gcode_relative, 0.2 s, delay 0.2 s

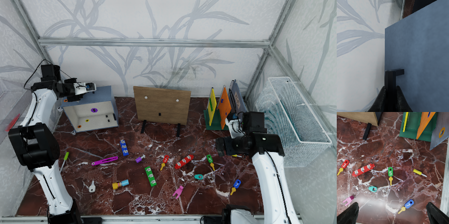R 248 -302 239, 51 10 -86, 18 -98 -1, 93. L 551 342 247, 68 -37 -63, -71 -14 -69, 14. Camera -151 -43 902, 65 -2 -76, -1 -100 2

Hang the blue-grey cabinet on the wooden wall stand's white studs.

T2 G91 G1 X-11.3 Y-18.1 Z-5.0 A0.3 B2.0 C-1.9 S0.0
